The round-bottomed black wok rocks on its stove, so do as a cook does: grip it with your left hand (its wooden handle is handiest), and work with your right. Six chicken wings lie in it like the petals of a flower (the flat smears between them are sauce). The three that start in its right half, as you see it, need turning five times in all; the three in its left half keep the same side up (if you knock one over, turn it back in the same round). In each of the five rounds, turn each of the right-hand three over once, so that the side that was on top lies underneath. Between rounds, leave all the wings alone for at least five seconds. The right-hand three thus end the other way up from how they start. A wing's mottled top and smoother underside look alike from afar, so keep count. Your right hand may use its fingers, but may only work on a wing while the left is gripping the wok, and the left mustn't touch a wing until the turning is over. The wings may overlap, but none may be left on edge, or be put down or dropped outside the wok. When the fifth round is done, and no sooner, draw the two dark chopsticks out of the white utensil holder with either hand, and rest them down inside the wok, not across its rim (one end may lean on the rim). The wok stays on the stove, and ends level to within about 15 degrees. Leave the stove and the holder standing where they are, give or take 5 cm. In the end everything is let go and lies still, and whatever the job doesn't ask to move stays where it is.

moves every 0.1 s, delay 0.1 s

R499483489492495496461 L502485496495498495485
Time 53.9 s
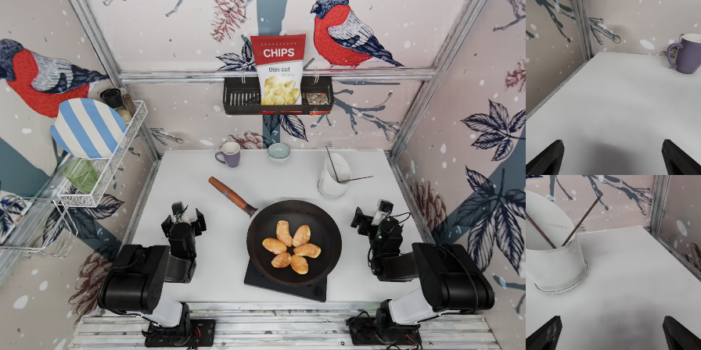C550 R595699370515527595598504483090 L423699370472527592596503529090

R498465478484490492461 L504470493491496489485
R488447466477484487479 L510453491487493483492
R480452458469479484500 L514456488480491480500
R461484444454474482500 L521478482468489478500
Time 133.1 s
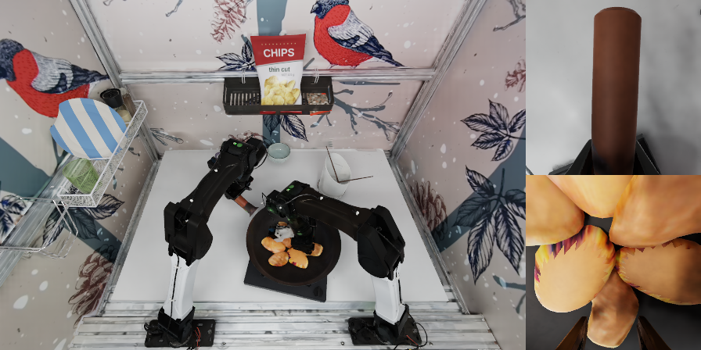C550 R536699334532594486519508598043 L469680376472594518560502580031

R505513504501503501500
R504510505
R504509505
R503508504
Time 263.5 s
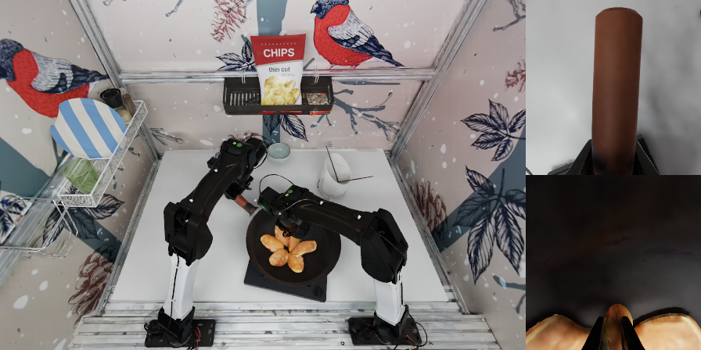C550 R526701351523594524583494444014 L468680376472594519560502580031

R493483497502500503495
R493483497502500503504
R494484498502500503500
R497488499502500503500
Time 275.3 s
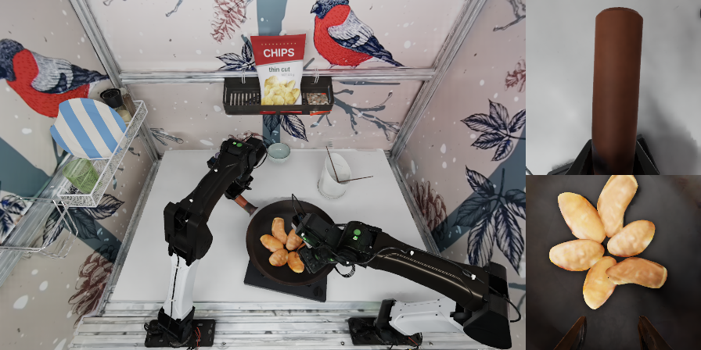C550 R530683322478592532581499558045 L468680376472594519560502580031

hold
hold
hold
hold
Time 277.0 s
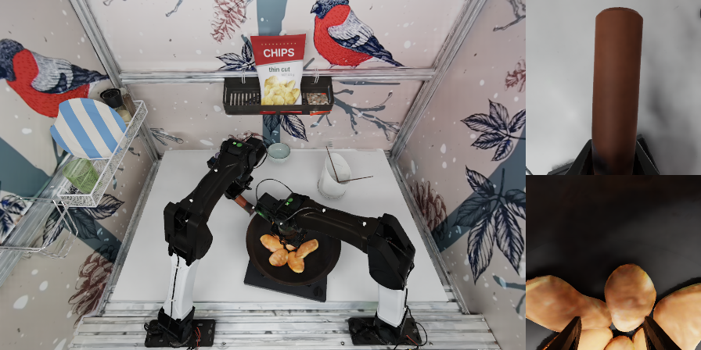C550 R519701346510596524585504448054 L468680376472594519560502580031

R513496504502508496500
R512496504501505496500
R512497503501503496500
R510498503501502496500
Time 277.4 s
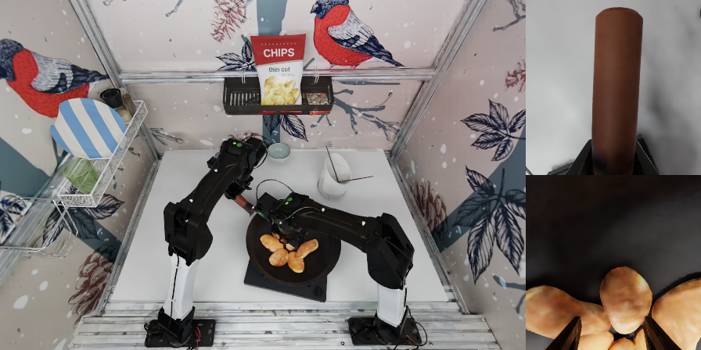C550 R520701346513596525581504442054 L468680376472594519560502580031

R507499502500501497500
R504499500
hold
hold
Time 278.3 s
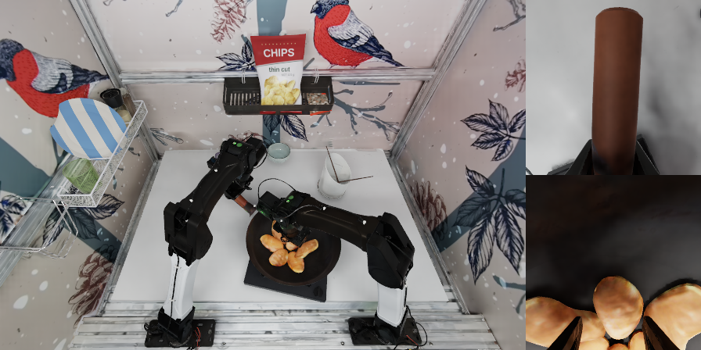C550 R523700347516596525578503438051 L468680376472594519560502580031

R503507500498510505500
R499511497498504504500
R497514497498502503500
R498517498498501503500
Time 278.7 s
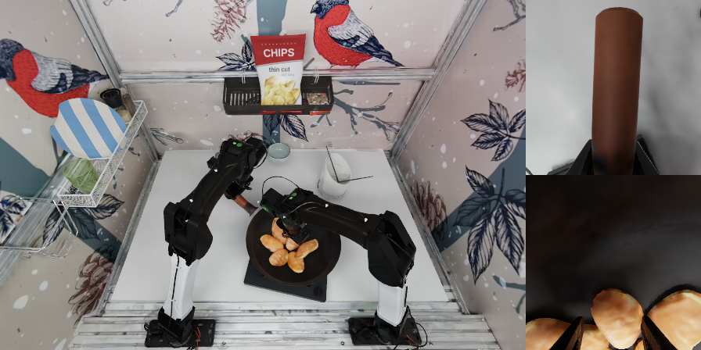C550 R525701349516596524571505430050 L468680376472594519560502580031

R498517499498501503500
R498518499498500502500
R498517499
R497514498498500502500
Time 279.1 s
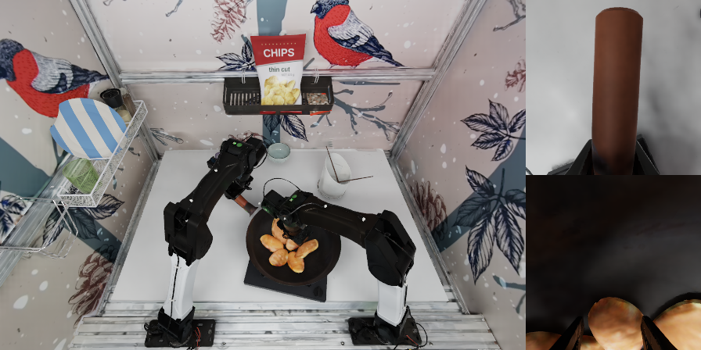C550 R525704350516596524570506429050 L468680376472594519560502580031

R497510497498500502500
R498509497498499502500
R498509497498499502500
R498509497498500502500
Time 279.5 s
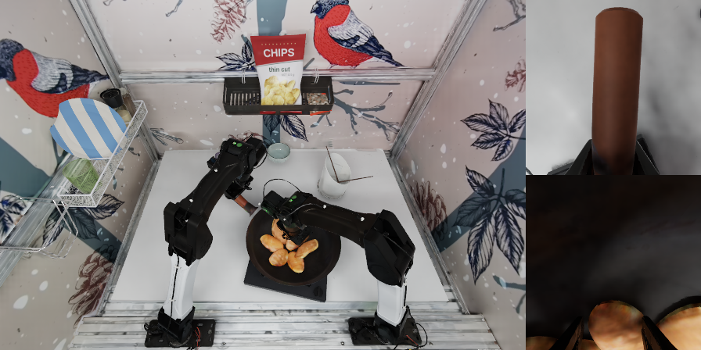C550 R525705350516596524570506429050 L468680376472594519560502580031

R498508497498500502500
R498508497497500502500
R499507496497499501500
R499507496497499501500
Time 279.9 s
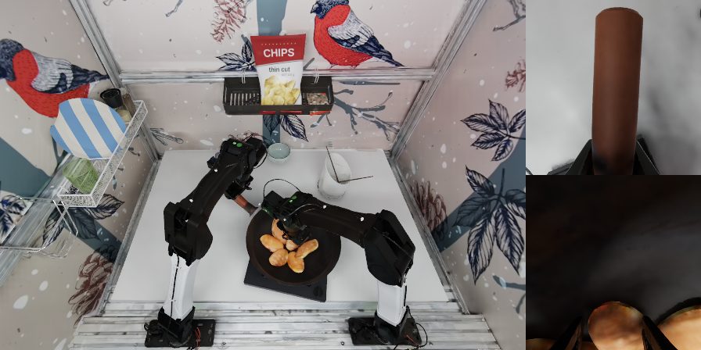C550 R525705350516596524570506429050 L468680376472594519560502580031

R499507495
R499507496
R499506496
R499507495
R499506496
R499506496
R499506496
R499506495496500499494
R499506495494501498494
R498506496495501498488
R497505498496500499488
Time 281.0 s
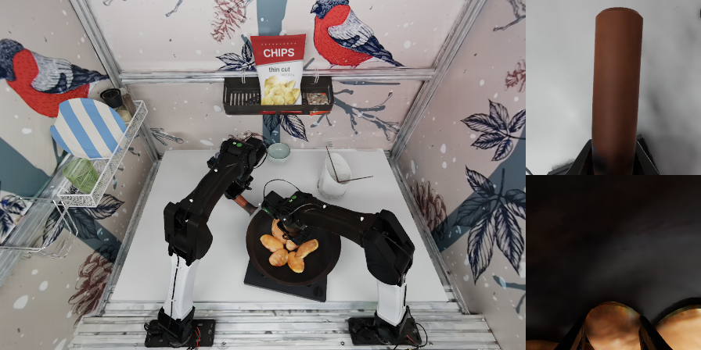C550 R526705350517596522570504429043 L468680376472594519560502580031

R497504498497500500488
R498505497497500500488
R497499496497501500488
R498493493497501499488
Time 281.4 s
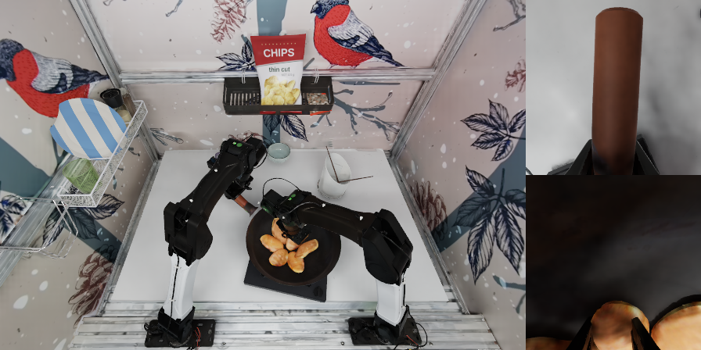C550 R525704350517596522570504429031 L468680376472594519560502580031

R497483490497500499488
R498474486497501499488
R500478487497501498489
R500484489498500498491
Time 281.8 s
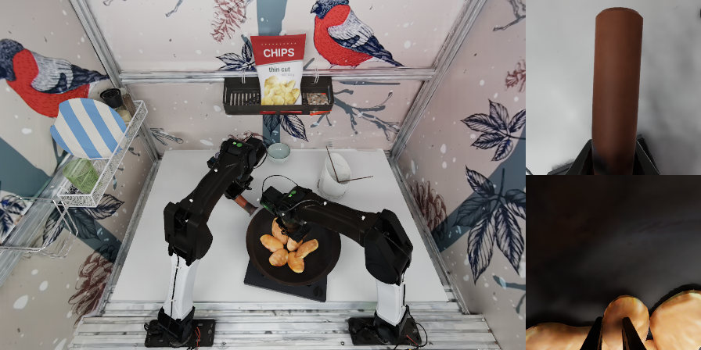C550 R524701350516597521569504428014 L468680376472594519560502580031

R500489491499500498493
R501490493499500499495
R500490493499499499495
R500490494500499499495
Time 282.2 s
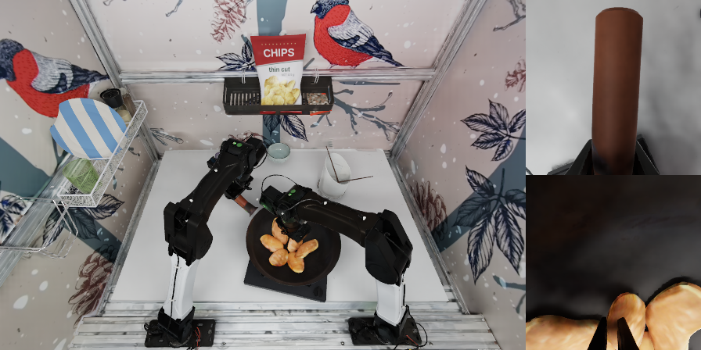C550 R524700349516597519569503428008 L468680376472594519560502580031

R500492494500499499495
R500494496500500499495
R501495498
R501495500
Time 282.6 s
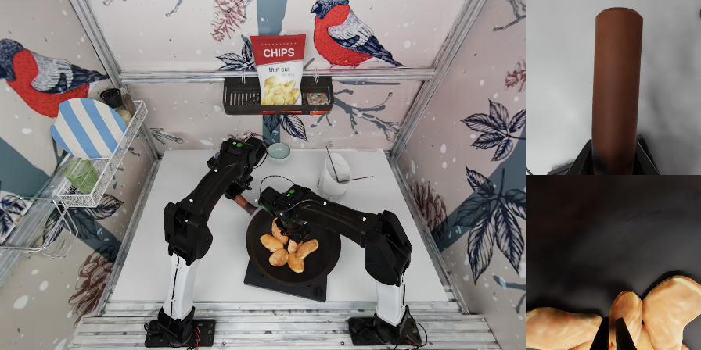C550 R524699347517597519570502428005 L468680376472594519560502580031

R501497501
R500497502501500501504
R499497503
R499498503
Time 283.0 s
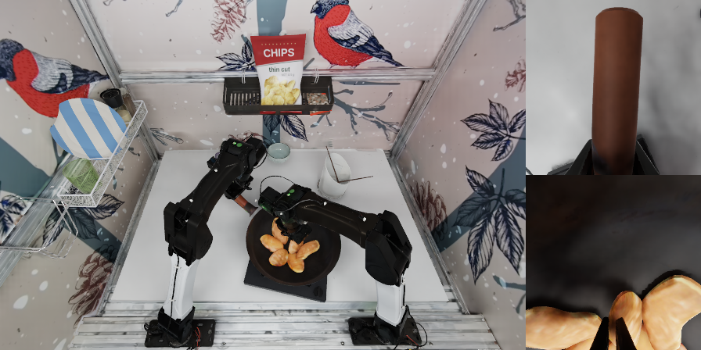C550 R524698346518597518569500428005 L468680376472594519560502580031

R499498502
R499498502
R499498502
R499498502
R499498502
R499498502
R498496502505493507500
R498494502509486513500
R498494501513479518500
R493494502516474522500
R488496507519471523500
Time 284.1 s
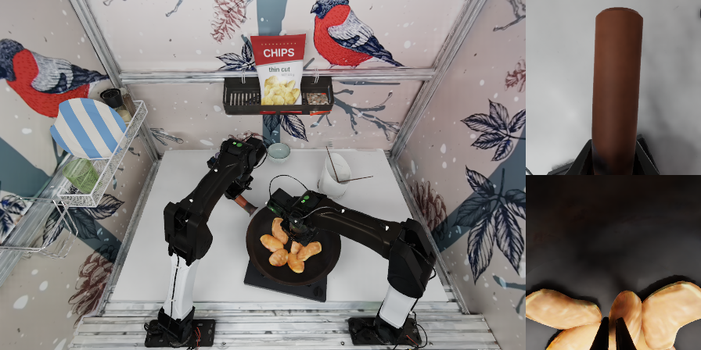C550 R526694344503596528577516438005 L468680376472594519560502580031

R484496510522469524500
R480494513525468525500
R476490515528468526500
R473488517531469525500
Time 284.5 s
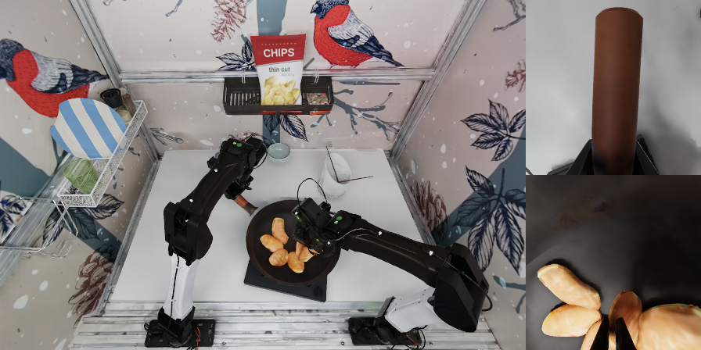C550 R527694342478589539584538461005 L468680376472594519560502580031

R471486518533470525500
R472486518533473524500
R474486517532475523500
R478485513525482517500
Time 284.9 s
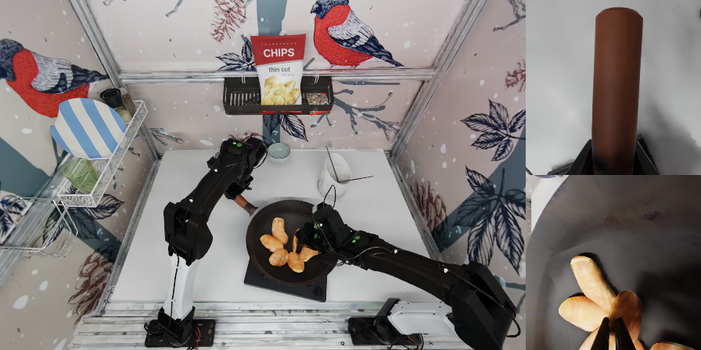C550 R524694345446567551577563498002 L468680376472594519560502580031

R483487508517488511504
R486488506511492507500
R490493505508495505500
R500500500500500500500
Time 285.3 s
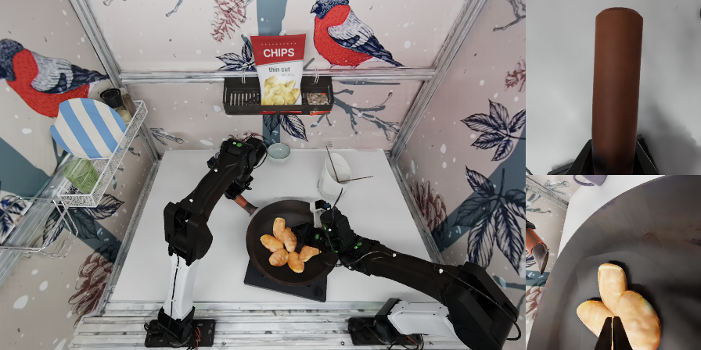C550 R521691347436554554570570514000 L468680376472594519560502580031

R500500500500500500500
hold
R499498501
R498497501
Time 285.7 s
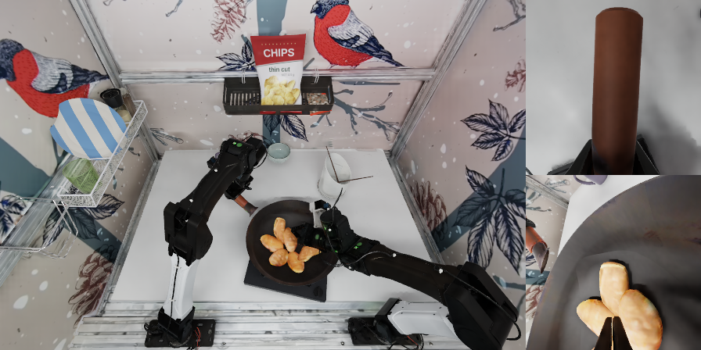C550 R521691347435554554571569515000 L468680376472594519560502580031

R498497501
R498496501
R497496501498498491540
R497495501496497479540
R497496502493495467540
R500507498489494458523
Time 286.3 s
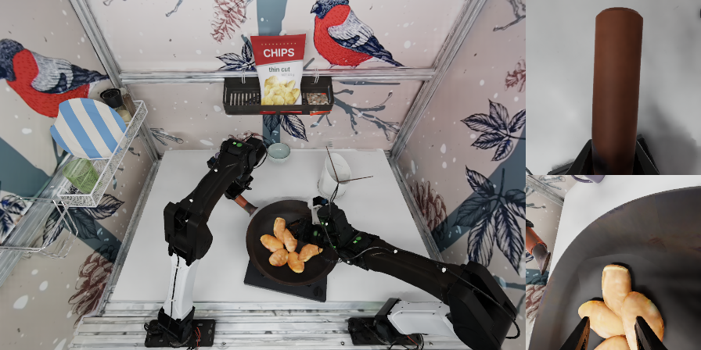C550 R520687348439560552575564515043 L468680376472594519560502580031

R509526492483493451515
R516538487480492447500
R521540484479491449500
R522538483479490452500
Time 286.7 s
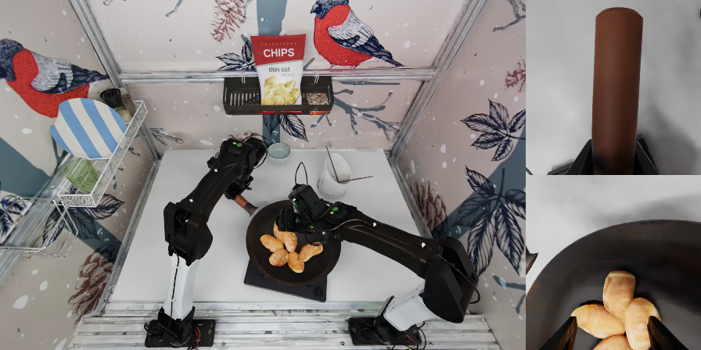C550 R515686351459581543591538516062 L468680376472594519560502580031

R523528484484492465500
R521519485490495477500
R519512486494497486500
R512507491497498491500
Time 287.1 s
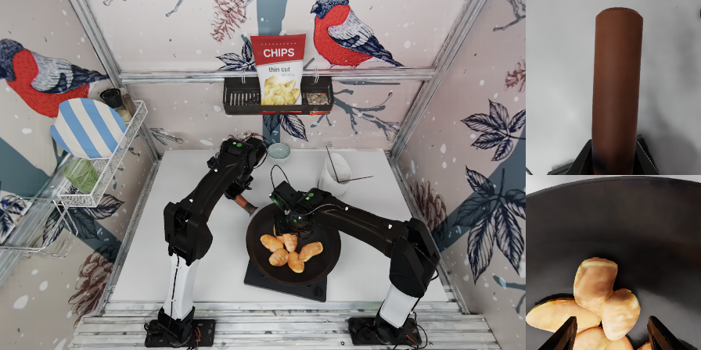C550 R518694348487596526598507520062 L468680376472594519560502580031

R507505495498499494500
R505505496499499495500
R503504497499499496500
R501504499499499497500
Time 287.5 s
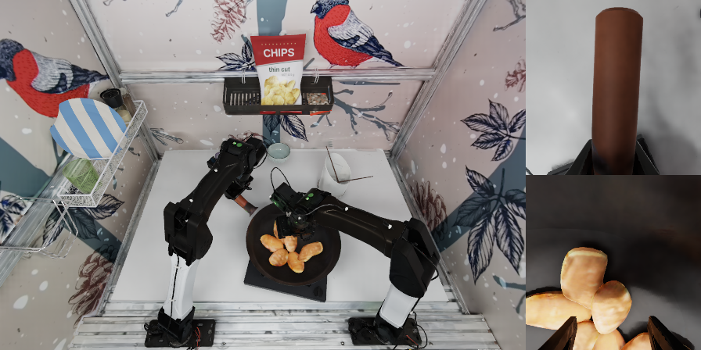C550 R520695347492597524598503521062 L468680376472594519560502580031

R500503500
R500502501
hold
hold
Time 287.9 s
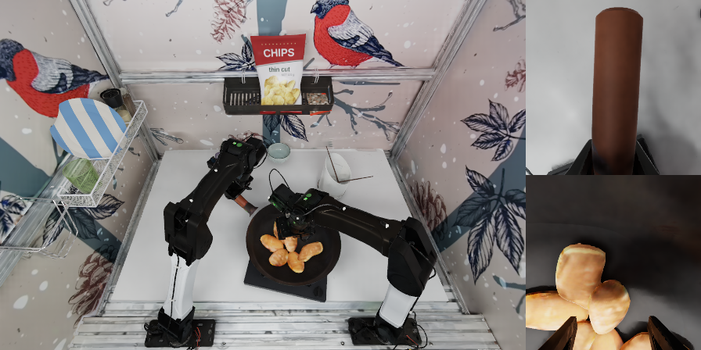C550 R521696346494597523598501521062 L468680376472594519560502580031

hold
R499506505501513503500
R500512508502525505500
R499517509502524505500
R500521508501517503500
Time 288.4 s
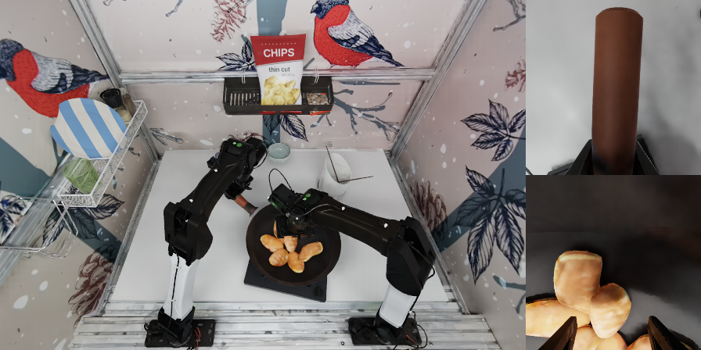C550 R520697348494597525599503512062 L468680376472594519560502580031

R501520505500510502500
R502517503500506501500
R507512502500514501500
R512509502500522501500
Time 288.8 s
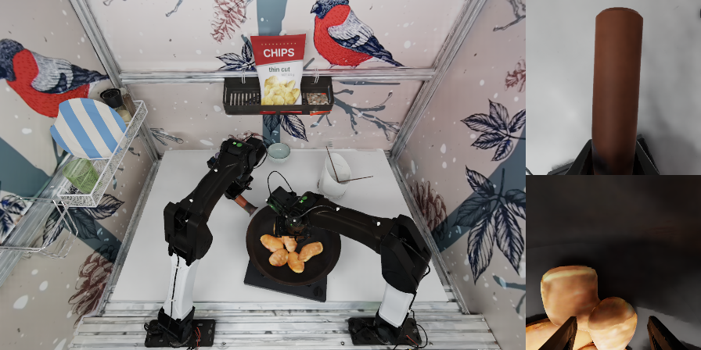C550 R520701349495597525600504503062 L468680376472594519560502580031

R517510501500531500500
R521512498499536500500
R523513495498540499500
R524512493498542499500
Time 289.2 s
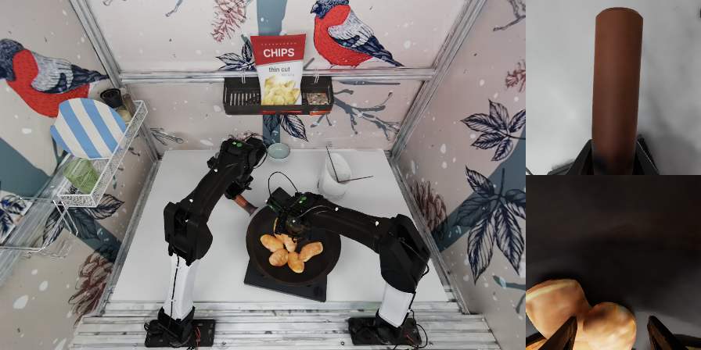C550 R521702350500596527597506478062 L468680376472594519560502580031

R522511492498538498500
R520509493498533498500
R514503495499522497500
R508495497499513498500
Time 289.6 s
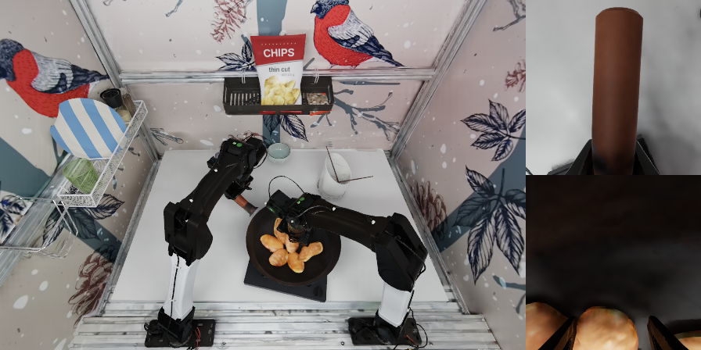C550 R525704349508597524585506448062 L468680376472594519560502580031

R504487498500507498500
R502482497500505498500
R504489495499503498500
R506495494499503497500
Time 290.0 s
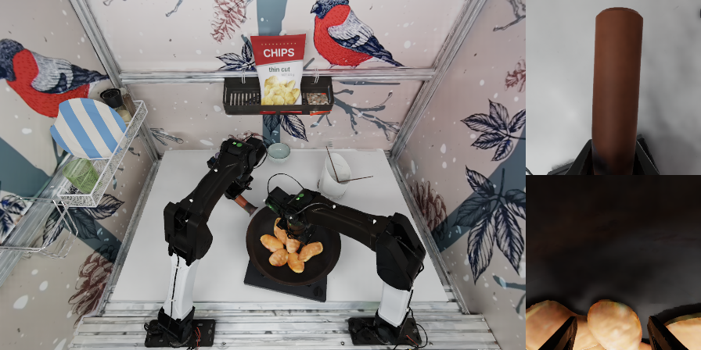C550 R525699349509597525582507443062 L468680376472594519560502580031

R508501494499503497500
R507501496499503498500
R506501497499502498500
R506501497
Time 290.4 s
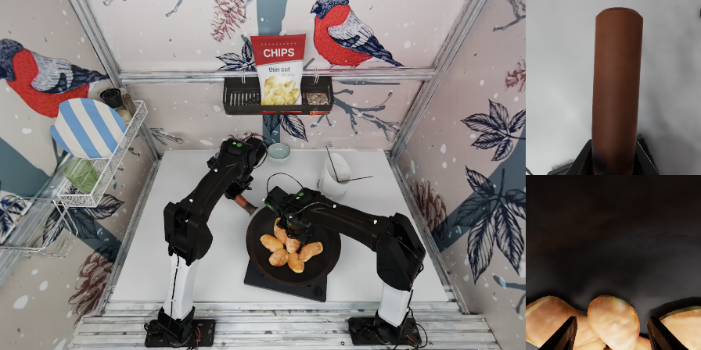C550 R525699348510597524582506442062 L468680376472594519560502580031

R505501497
R504501498
R503501499
R502501499
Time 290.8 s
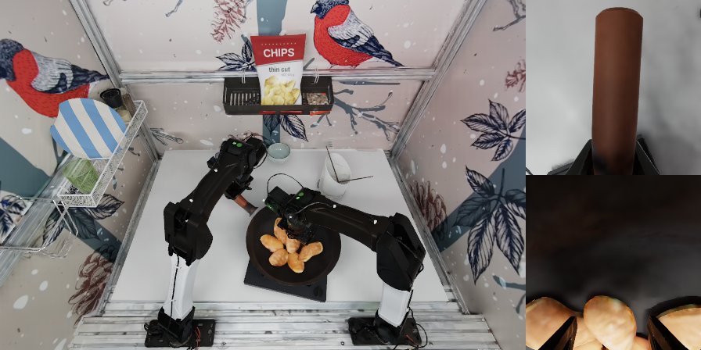C550 R526699348511597523581505441062 L468680376472594519560502580031

hold
hold
hold
hold
hold
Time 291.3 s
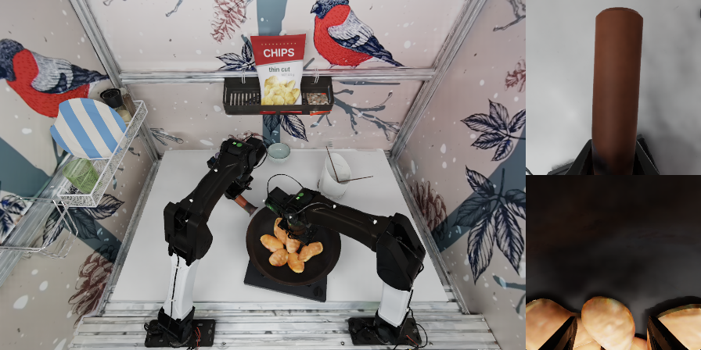C550 R526699348512597523581504441062 L468680376472594519560502580031

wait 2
R500496500499486498510
R499493499497473496510
R499490499495459494506
R499487499494450493500
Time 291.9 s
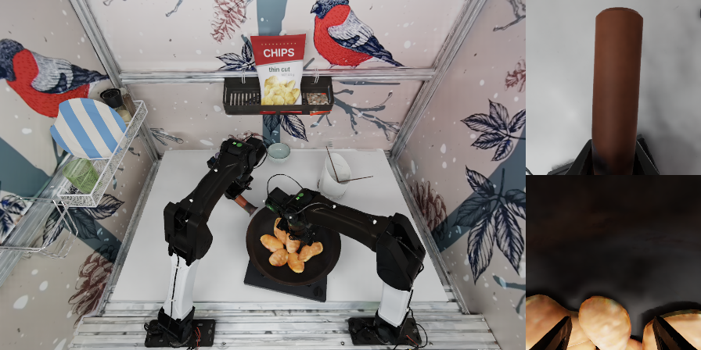C550 R526699348512597523585502448072 L468680376472594519560502580031

R498484499493443493500
R496483498493438493500
R495484499493434493500
R494484500493431494500
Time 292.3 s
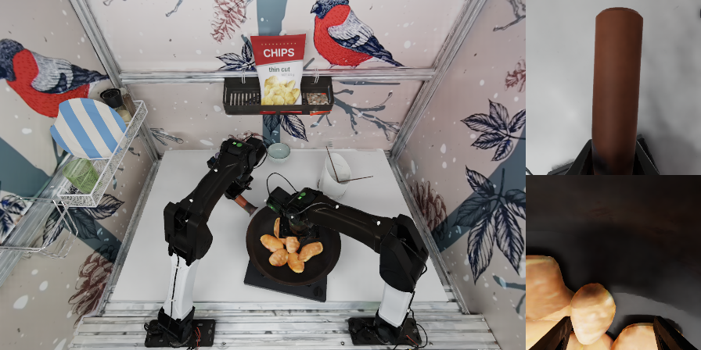C550 R527698346511597521599489503072 L468680376472594519560502580031

R494486501494429494500
R493488501495428495500
R493490501496427495500
R493494500496427495500
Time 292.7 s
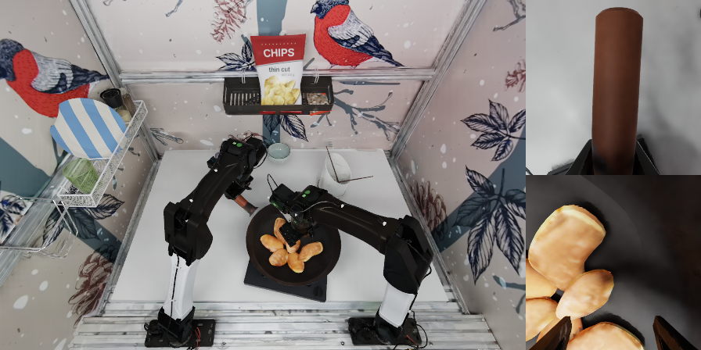C550 R528696345507598519575482564072 L468680376472594519560502580031

R493499499496428495500
R492501500497429496500
R491502500498432498500
R490501500499435499500
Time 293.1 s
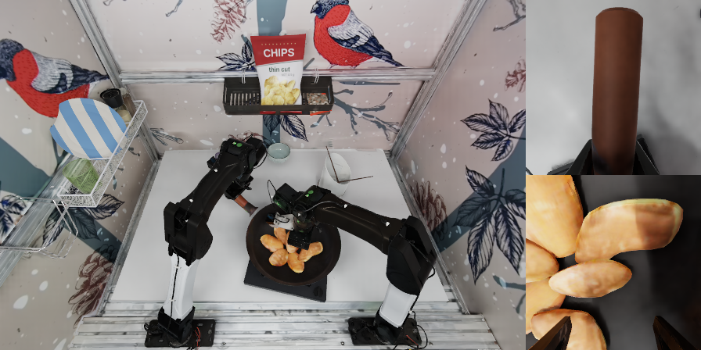C550 R529697344505599517517483597072 L468680376472594519560502580031

R490501501500439500500
R489501501501443501500
R490499502501459503500
R490496502500474505500
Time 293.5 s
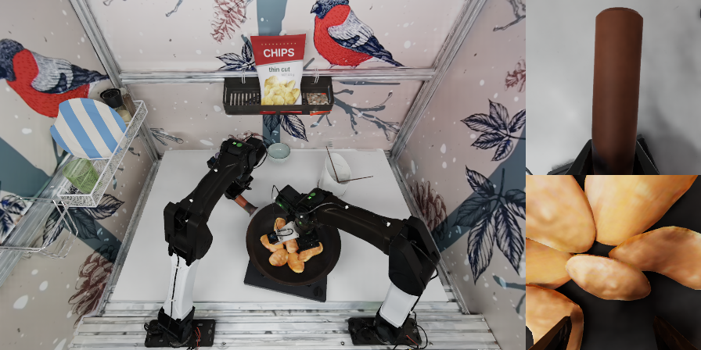C550 R530699344502599515462486592072 L468680376472594519560502580031

R490493503500486506500
R491493502500492506500
R492493501500495506500
R492493501500497506500
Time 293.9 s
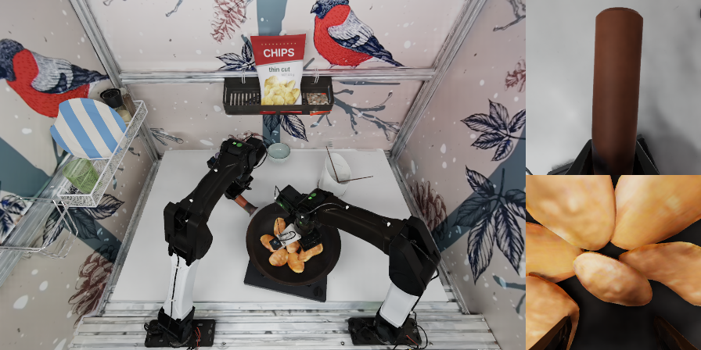C550 R529700344500599515449487585072 L468680376472594519560502580031

R493494501500498506500
R495496501500499504500
R497498500
hold
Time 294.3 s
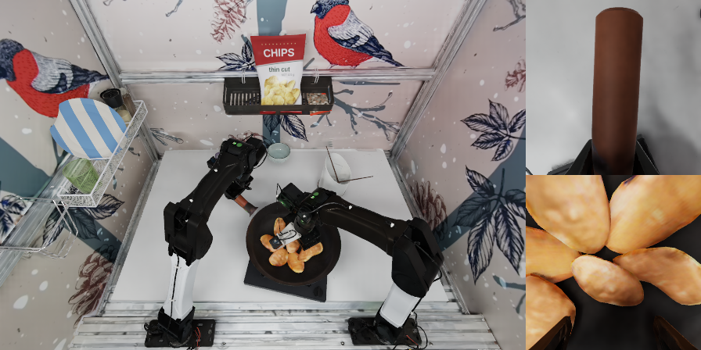C550 R528698344495599515447484583072 L468680376472594519560502580031

hold
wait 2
R494505499500496498500
R487510497500492496500
R488516499500492496500
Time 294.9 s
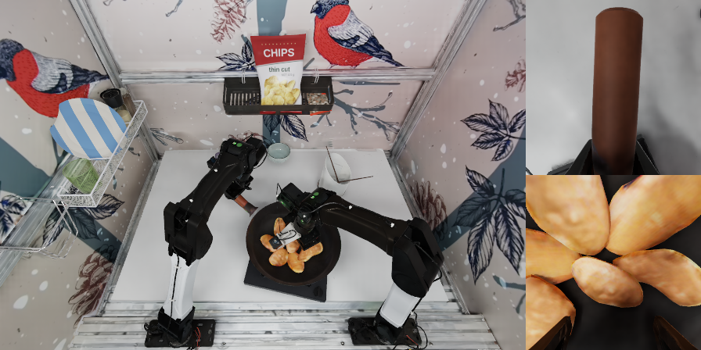C550 R527698344494599515446484583072 L468680376472594519560502580031

R490521501500494496500
R495522504500497496500
R499522503500498496500
R501521501499498496500
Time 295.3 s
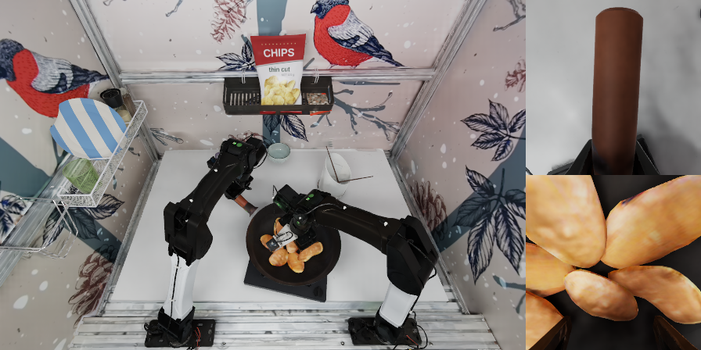C550 R524700345493599516443484580072 L468680376472594519560502580031

R502519500499499496500
R502516500499499496495
R503514499498499496495
R504514499498499495492
